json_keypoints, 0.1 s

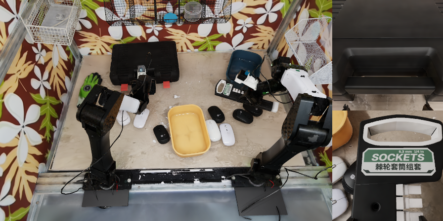R 325 -275 136, 26 58 -77, 90 -43 -2, 56. L 472 166 75, 91 6 -42, 5 -100 -2, 64. Camera -186 44 869, 52 1 -86, -2 -100 -2
{"right": {"points": [294.6, -344.9, 228.2, 291.2, -258.8, 136.5, 359.7, -291.1, 134.9]}, "left": {"points": [363.5, 158.7, 124.9, 474.7, 123.5, 74.2, 470.1, 207.8, 75.8]}}

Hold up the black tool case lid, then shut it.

{"right": {"points": [294.6, -344.9, 228.4, 299.1, -262.5, 136.5, 351.7, -287.3, 135.3]}, "left": {"points": [396.0, 156.2, 116.8, 509.4, 119.5, 72.2, 505.5, 204.0, 73.0]}}
